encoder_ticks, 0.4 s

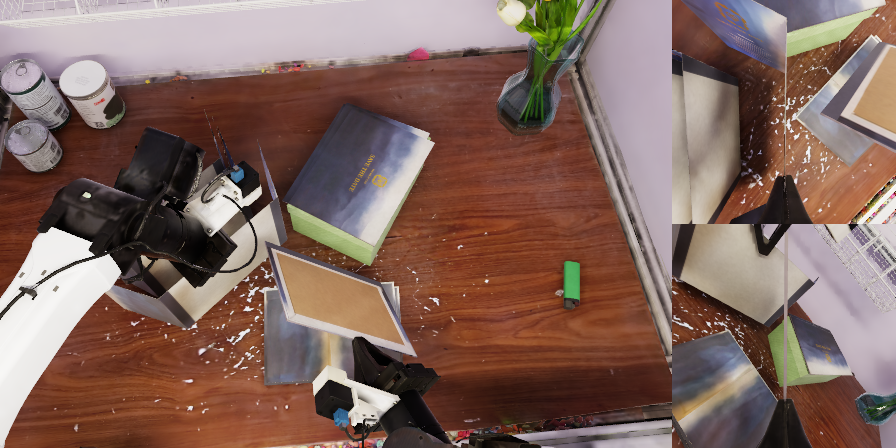R joints 81 66 26 16 50 -23, 173 -24 175, 84 47 -26, 52 -56 65, 2. L joints -21 85 80 -65 6 22, 300 165 192, 25 -23 -94, -70 -71 -1, 1. Camera 9 -6 874, 43 2 -90, 1 -100 -2
2972,2796,2340,2226,2611,1784,2,1809,3020,2954,1309,2121,2297,1

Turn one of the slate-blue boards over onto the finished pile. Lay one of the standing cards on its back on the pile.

3044,2991,2353,2287,2740,1663,0,1809,3020,2954,1309,2121,2297,0
